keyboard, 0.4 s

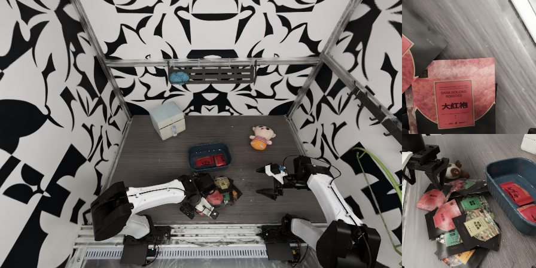R 251 698 302, -90 40 19, 20 0 98, 88. L -18 823 244, 11 99 8, -58 13 -80, 86. Camera 883, 0 78 63, 100 0 0

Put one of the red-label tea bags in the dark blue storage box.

L> a1 s1
